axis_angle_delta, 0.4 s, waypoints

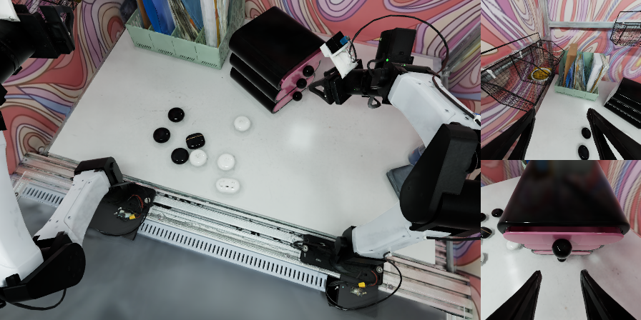R 402 -146 150, 39 67 -63, 86 -51 -1, 53. L 198 362 387, 93 23 -27, 24 -97 0, 72. Camera -96 -66 696, 38 10 -92, 28 -96 0

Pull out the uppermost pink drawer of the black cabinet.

right position: 2.7 3.7 0.1; rotation: 0.44 -0.80 -0.42 0.6; gripper: 5.4
left rotation: -0.43 0.65 0.62 0.1; gripper: 7.2
